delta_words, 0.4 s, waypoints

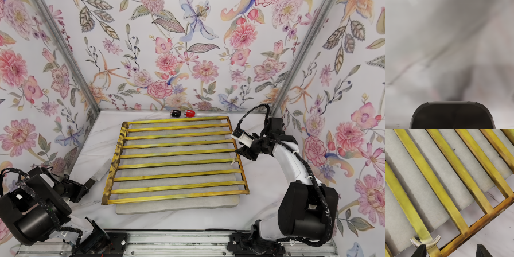R 221 669 472, -50 73 46, 49 -20 85, 42. L -487 813 331, 13 91 39, -93 -2 36, 33. Camera 842, 1 75 66, 100 -1 0

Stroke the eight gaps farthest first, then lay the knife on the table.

R away 1 tipaway 0 L right 1 down 7 near 8 tipnear 3 close 4
